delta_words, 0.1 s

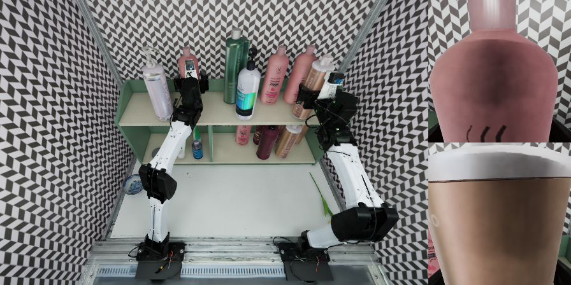R 378 394 593, 0 -12 99, 100 1 0, 93. L -108 400 698, -18 -13 97, 98 1 18, 94. Camera 899, -1 78 63, 100 1 0

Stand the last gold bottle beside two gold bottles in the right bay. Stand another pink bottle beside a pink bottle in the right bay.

R left 1 up 1 away 1 tipaway 0 open 1 L down 5 away 3 cw 1 tipright 1 open 1
